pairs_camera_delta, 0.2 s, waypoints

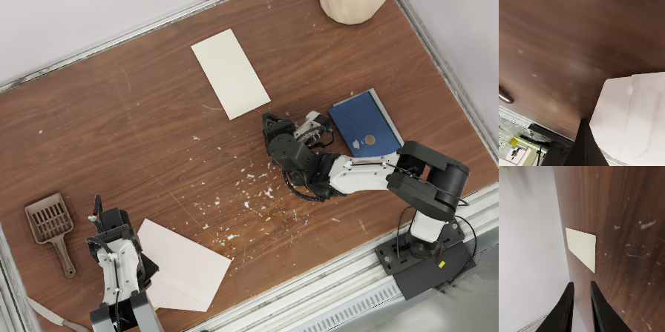R 43 -101 1408, -36 -62 70, 18 68 70, 24. L -247 278 1363, -2 56 83, 64 -63 44, 0. Camera 1398, 0 -29 -96

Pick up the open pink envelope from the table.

R: position x=+0 y=+0 z=+0 rotation rx=+0.0 ry=+0.1 rz=+0.1 | L: position x=+2 y=-34 z=+9 rotation rx=+2.2 ry=+3.0 rz=+4.8
